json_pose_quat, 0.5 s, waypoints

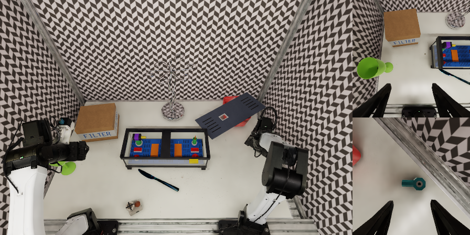R 364 -456 49, 33 -32 -89, -68 -73 1, 73. L 236 348 266, 58 0 -82, 0 -100 0, 77. Camera -119 -37 889, 63 0 -78, 0 -100 -1
{"right": {"position": [0.364, -0.456, 0.049], "rotation": [0.091, 0.904, -0.355, 0.219], "gripper": 0.073}, "left": {"position": [0.236, 0.348, 0.266], "rotation": [0.001, 0.953, 0.000, 0.303], "gripper": 0.077}}

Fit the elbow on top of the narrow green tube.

{"right": {"position": [0.376, -0.469, 0.055], "rotation": [0.095, 0.892, -0.367, 0.247], "gripper": 0.074}, "left": {"rotation": [0.000, 0.953, 0.000, 0.304], "gripper": 0.076}}
